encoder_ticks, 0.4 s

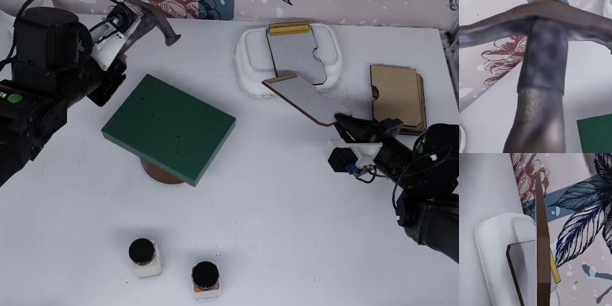R joints -4 88 34 40 -42 -74, 397 -216 166, 74 64 -19, 43 -23 87, 5. L joints -15 89 76 -19 0 30, 454 175 262, 82 -23 -53, -49 -76 -43, 31. Camera -12 4 833, 45 -3 -89, 1 -100 4
2001,3052,2430,2498,1568,1202,5,1875,3056,2914,1836,2045,2388,31

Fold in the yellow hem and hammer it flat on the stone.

2001,3049,2432,2581,1591,1205,0,1873,3059,2912,1832,2040,2385,1
